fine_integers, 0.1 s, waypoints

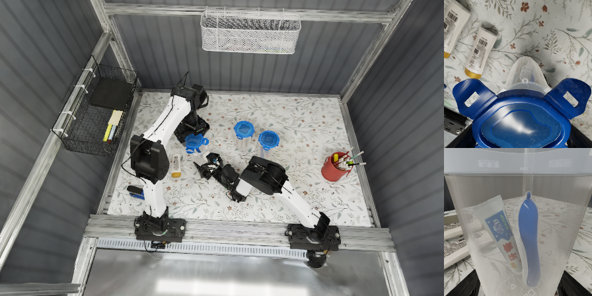R 309 165 42, 67 74 -2, 74 -67 1, 71. L 327 191 184, -5 2 -100, 61 -79 -5, 86. Camera -190 39 1001, 50 3 -86, 5 -100 -1
30852,16544,4161,-17472,-7862,-17091,7106,32662,19139,18378,-29412,-10069,717,8637

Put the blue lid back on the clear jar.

30818,16568,4178,-17487,-7891,-16990,3023,31765,17686,18917,-29452,-10879,32,4491
